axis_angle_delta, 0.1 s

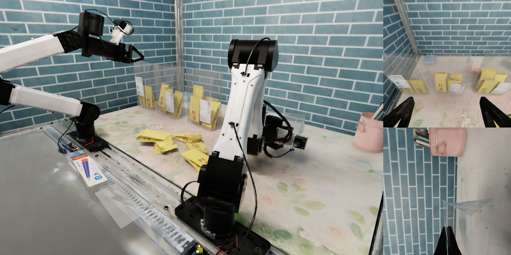R 458 -260 74, 95 -31 -7, -8 -2 -100, 1. L 235 301 292, 96 1 -27, 1 -100 0, 88. Camera -292 -502 377, 67 63 -39, 68 -73 0

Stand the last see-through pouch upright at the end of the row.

right position: -0.1 -0.1 -0.5; rotation: -0.44 0.90 0.05 2.2; gripper: 0.0
left position: 0.0 0.0 0.0; gripper: 8.9
